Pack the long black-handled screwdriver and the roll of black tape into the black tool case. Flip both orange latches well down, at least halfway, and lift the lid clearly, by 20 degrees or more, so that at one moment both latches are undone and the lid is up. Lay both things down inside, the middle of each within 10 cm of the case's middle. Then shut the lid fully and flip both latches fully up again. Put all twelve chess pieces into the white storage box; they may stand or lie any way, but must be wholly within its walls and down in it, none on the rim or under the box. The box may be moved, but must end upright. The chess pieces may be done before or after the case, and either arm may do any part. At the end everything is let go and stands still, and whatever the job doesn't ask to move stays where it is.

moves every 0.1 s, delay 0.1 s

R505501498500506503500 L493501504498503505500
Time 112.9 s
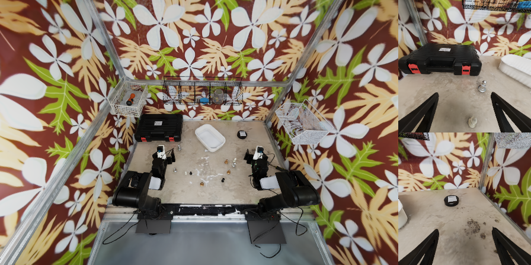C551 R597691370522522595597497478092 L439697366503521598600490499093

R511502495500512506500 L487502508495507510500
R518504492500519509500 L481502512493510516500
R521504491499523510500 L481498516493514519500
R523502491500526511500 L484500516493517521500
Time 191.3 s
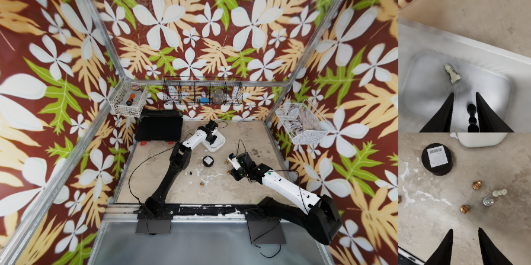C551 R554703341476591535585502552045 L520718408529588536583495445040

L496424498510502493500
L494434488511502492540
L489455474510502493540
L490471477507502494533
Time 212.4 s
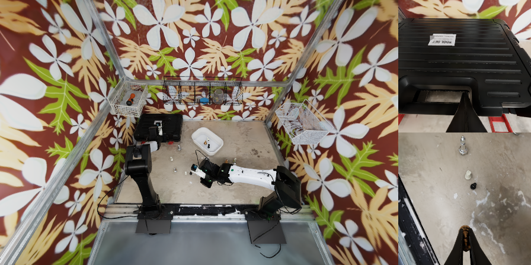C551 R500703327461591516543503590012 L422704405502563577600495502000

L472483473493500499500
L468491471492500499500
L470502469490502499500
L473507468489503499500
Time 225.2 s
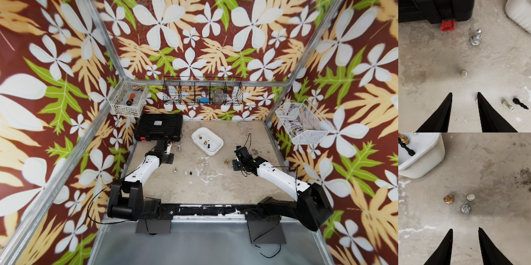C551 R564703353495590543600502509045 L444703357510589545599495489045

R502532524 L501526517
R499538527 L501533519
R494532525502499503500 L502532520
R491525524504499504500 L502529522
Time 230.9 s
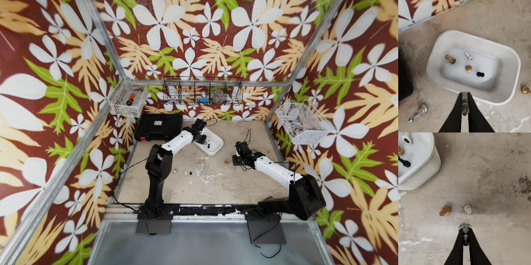C551 R565703361495590542600502507012 L502693393528585545589494455011

L540514515498510502490
L537523513497510502490
L534531512497510502490
L524544510496507503490
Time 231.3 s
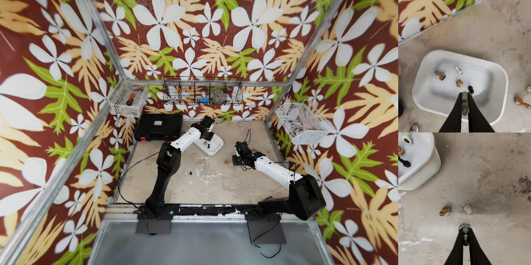C551 R565703361495590542600502507012 L515694400532584544585495448011

L517553508496505503490
L510553506497504502490
L509548508499503501490
L508532507501503500490
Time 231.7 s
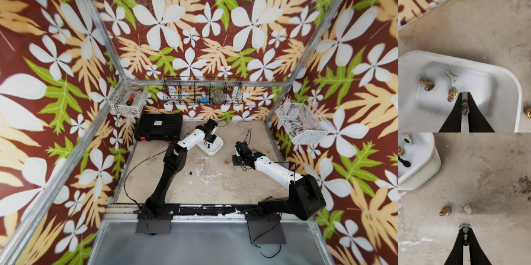C551 R565703361495590542600502507012 L519707402531586541584495446011

L505524504
L503520501500503500530
L502519500499503501530
L501519499498503501522
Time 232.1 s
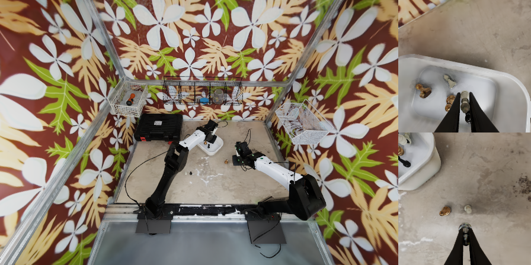C551 R565703361495590542600502507012 L520708403532585542584495446039

L501519499498503501500
L501518498498502501500
L500514498
L499508499
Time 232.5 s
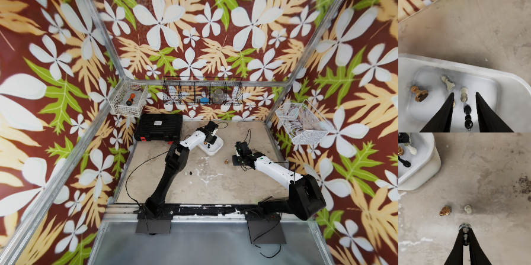C551 R565703361495590542600502507012 L520712403532586540583495445040

hold
R493493508500497500490 L499486500501498500500
R486485516499495500490 L498474498501496500500
R478482524498492499490 L494460496501494500500
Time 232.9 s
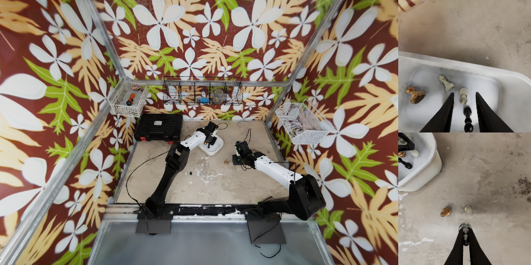C551 R564700364494589545600503507012 L520713403532586539583495444040

R474487523495489498490 L492445495502492499500
R473497520493487497490 L484442495503490498500
R472503519492486497490 L476441494505489498500
R471507520492485497490 L467450493505489498461
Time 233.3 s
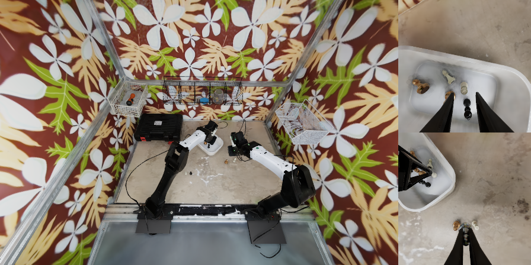C551 R555693376491589545599502515012 L518706400529587540585495448040

R470509520492485497490 L460464492504489498461
R470509521492485498490 L455475495504488498483
R469510521493485498490 L454479499505487498500
R470511521493485498490 L456476501507487497500
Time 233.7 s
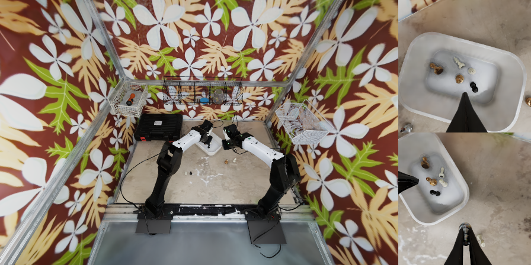C551 R544693389487590541596501527012 L504704395524588541589496455000

R469512520493486498490 L459472502508488497500
R469515519492486498490 L460470502509488496500
R470519519492486497490 L460471502509488496500
R475531514492488497490 L459474500508488497500
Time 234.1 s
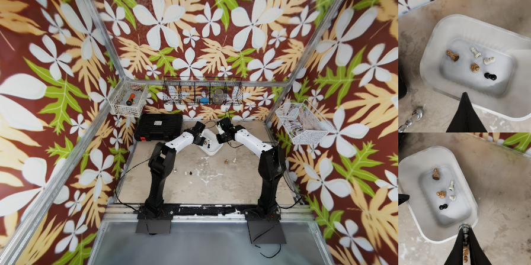C551 R535693399483590539593501536012 L494702392522587544592496462000

R480542509492491497490 L459475500508488497500
R487548501492493498490 L459476500507488497500
R489547500494495499490 L458477499507488498500
R491532499496496500490 L458477499507489498500
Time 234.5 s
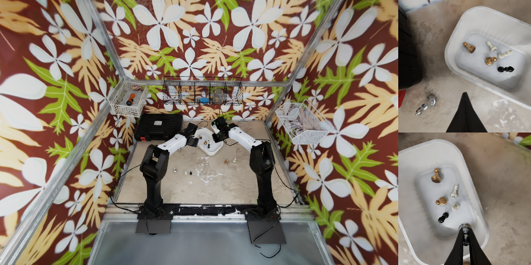C551 R531704404484592534591501541012 L480702389518586548596496471000

R493521498497496500490 L458478498507489498500
R495517494497496500529 L458479498507489498500
R495516493496496500529 L459480497507489498500
R496517493496497500522 L459483497507490498500
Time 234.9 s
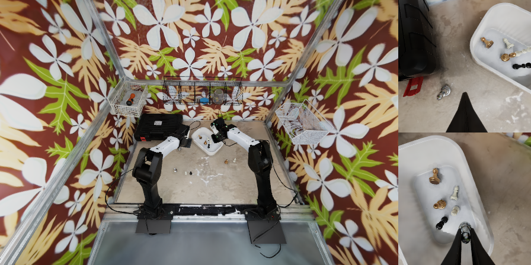C551 R530704405483592536591501541039 L467701387514585551598496480000

R496518491495497499500 L460485496507490499500
R498503490496497499500 L461488497507490499500
R500487489497498499500 L462491497507491499500
R506472483498499500507 L463495498507491499500
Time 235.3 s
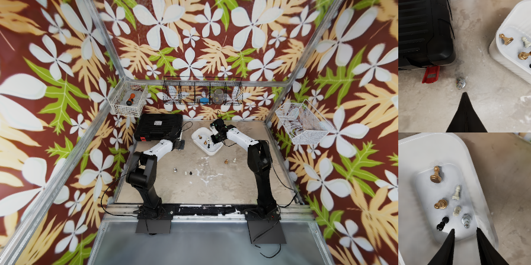C551 R529707404483593533590502543039 L457703384510584553599496488000

R510461479500500501507 L463497498507491499500
R515462472503500502500 L467499499507491499500
R519469465504501502500 L469501500508492499500
R521482463504501502500 L473500502508493499500
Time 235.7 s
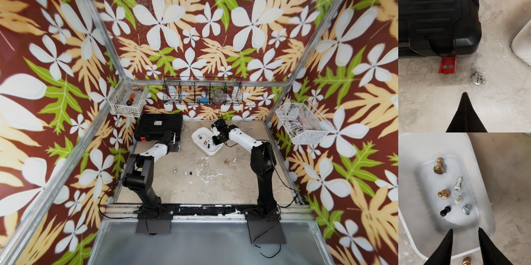C551 R533702395483594530590502543045 L446709381505584554600496498000

R520489467505501502500 L476499503508494499500
R518491469506501503500 L485491506508496499500
R518489471507501503500 L492487507507497500500
R518487473508501504500 L497485507506498500500
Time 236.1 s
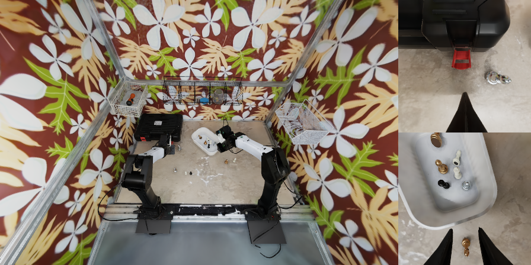C551 R541704381484594530590502543045 L441712380503583556600495502000

R518487474508501504500 L497485506505499500500
R518489474507501504500 L497486504505499500500
R517490476506501503500 L497487504504499500500
R512490484506501503500 L497488503504499500500
